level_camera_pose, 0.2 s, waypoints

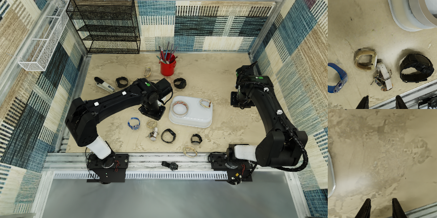R 367 737 419, 24 95 18, 96 -20 -18, 26. L -44 762 365, 9 100 1, 89 -8 -44, 31. Camera 892, 0 88 47, 100 0 0
R592684355524595518596480482026 L489691341509600501589492456031

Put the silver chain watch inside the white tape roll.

R592684355524595518596479482026 L483697334522598501596479481031
